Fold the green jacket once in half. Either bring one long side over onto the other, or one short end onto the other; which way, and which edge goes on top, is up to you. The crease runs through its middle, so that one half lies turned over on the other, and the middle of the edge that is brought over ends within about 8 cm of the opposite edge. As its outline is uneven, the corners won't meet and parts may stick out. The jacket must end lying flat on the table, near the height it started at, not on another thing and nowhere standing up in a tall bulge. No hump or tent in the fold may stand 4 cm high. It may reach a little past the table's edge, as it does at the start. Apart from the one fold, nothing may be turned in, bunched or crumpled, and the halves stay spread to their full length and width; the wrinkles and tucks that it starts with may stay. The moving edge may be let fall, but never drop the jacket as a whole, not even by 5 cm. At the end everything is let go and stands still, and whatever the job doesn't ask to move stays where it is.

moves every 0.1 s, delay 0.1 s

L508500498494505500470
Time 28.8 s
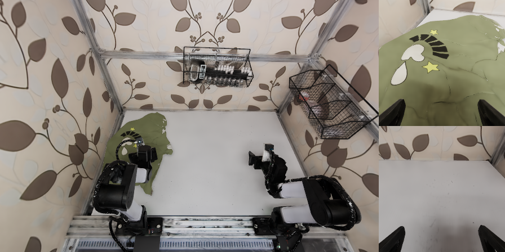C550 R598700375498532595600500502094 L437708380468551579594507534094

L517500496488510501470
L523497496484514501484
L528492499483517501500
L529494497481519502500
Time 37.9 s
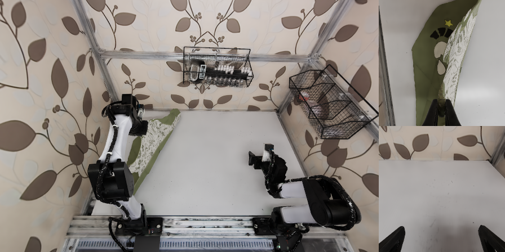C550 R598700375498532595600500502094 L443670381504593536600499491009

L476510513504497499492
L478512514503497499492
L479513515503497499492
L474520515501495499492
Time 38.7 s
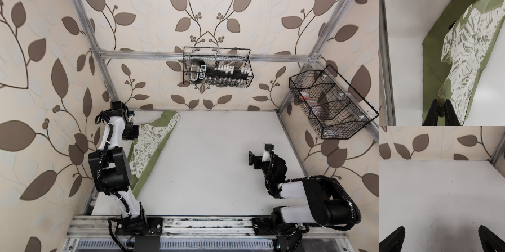C550 R598700375498532595600500502094 L429685385502595530600498499009

L477518510500496500492
L478519509500497501492
L478519509501497501492
L473526510499497501492
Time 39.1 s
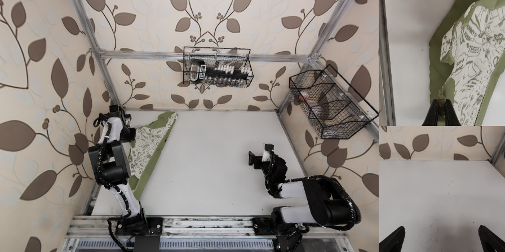C550 R598700375498532595600500502094 L422694387501597526600498502009

L477519508500497501492
L477520509501497501492
L478517509502498502492
L476520510502498502492
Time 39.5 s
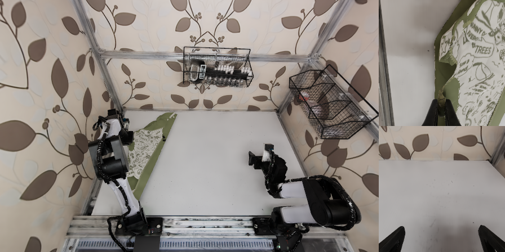C550 R598700375498532595600500502094 L417704388502598522600497504009

L480515508502498502492
L482512507503498502492
L483508506503498502492
L483509506503498502492
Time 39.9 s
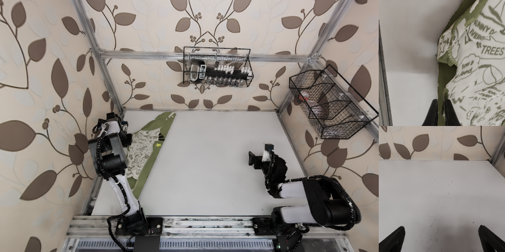C550 R598700375498532595600500502094 L413711389501598521600498504009

L484509506502498501492
L485507505502498501492
L487504505502498501492
L487502505502498501492
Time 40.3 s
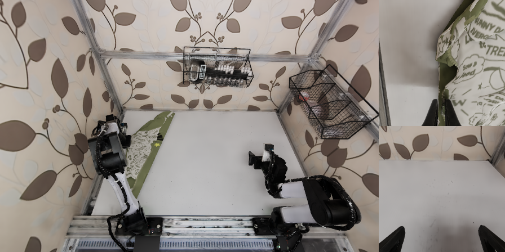C550 R598700375498532595600500502094 L411715390501598521600498504009

L487502505502498501492
L487503505502497501492
L487501505502497501492
L489498505503498501492
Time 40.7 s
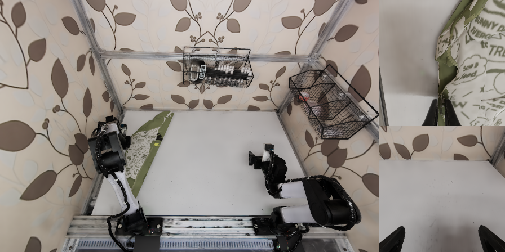C550 R598700375498532595600500502094 L410718390501598520600498504009

L489495505503498501492
L490494504503498501492
L491495504502497501492
L491495503502497501492
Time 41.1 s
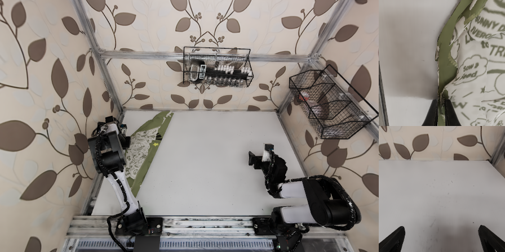C550 R598700375498532595600500502094 L409719391501598520600498504009

L491495504502497501492
L492495504502498501492
L494495504
L496495504
L498496504
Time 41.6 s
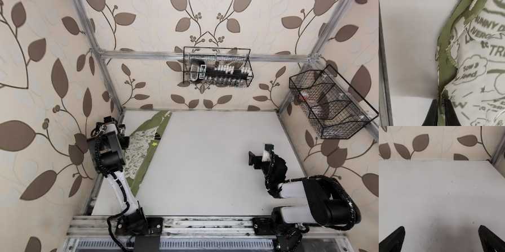C550 R598700375498532595600500502094 L407718391500598521600499505009

L499497503
L500498501
hold
hold
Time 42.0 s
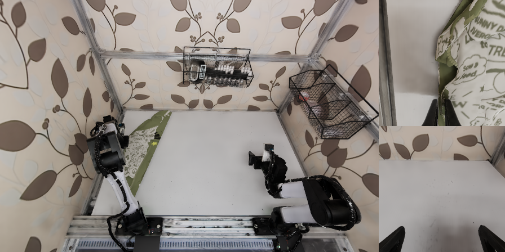C550 R598700375498532595600500502094 L407718391500598522600499505009

L501499500500500500534
L501499500500500500534
L501491500500500500524
L502484499
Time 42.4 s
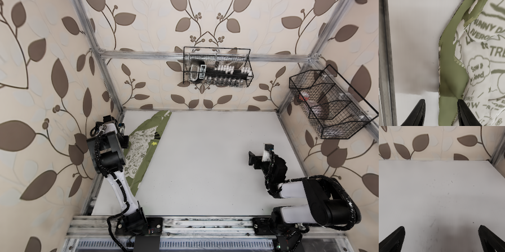C550 R598700375498532595600500502094 L407717392499597522600499506041

L505466498
L509450495
L517438491
L525431487
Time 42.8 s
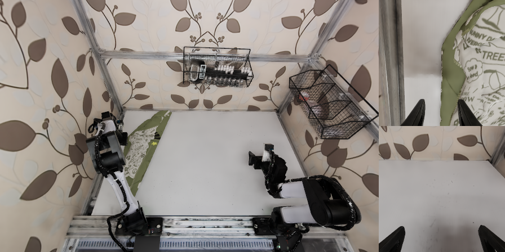C550 R598700375498532595600500502094 L406710393499597523600500507042

L524448486
L520470486498501498500
L512490487496501498500
L509497488496501498500
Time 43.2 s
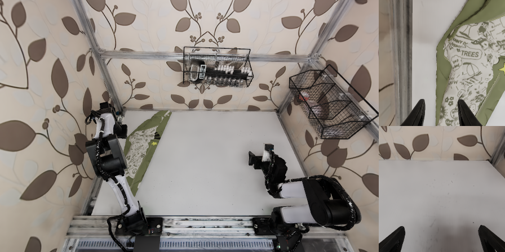C550 R598700375498532595600500502094 L410695393498597525600500507042

L508497491
L507496493
L505496495
L505495496
